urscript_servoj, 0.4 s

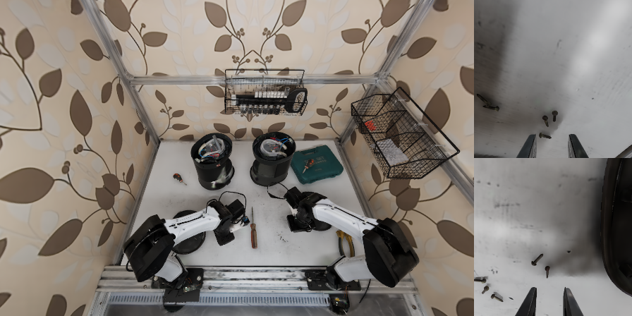R joints 31 85 46 -53 0 23, 190 -191 33, -1 -1 -100, 15 -99 0, 21. L joints -50 87 49 -55 1 16, 153 129 34, -2 1 -100, -90 -43 2, 27. Camera -97 55 909, 61 2 -79, 1 -100 -2
servoj([0.5340, 1.4778, 0.8104, -0.9265, 0.0066, 0.3931]) # right
rq_move(196) # right
servoj([-0.8670, 1.5184, 0.8616, -0.9586, 0.0112, 0.2707]) # left
rq_move(180) # left

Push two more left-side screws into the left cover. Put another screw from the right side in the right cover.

servoj([0.5446, 1.4930, 0.7812, -0.8622, 0.0084, 0.3776]) # right
rq_move(195) # right
servoj([-0.8780, 1.5422, 0.8376, -0.8878, -0.0031, 0.2002]) # left
rq_move(179) # left
